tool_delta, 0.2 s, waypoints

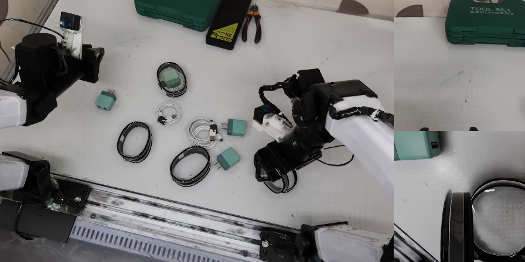R 168 624 204, -23 96 -13, 84 27 47, 84. L -254 577 492, 27 42 86, 95 -1 -30, 27. Camera 698, 0 90 43, 100 0 0

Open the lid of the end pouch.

R500500500500500500499 L500500500500500500501
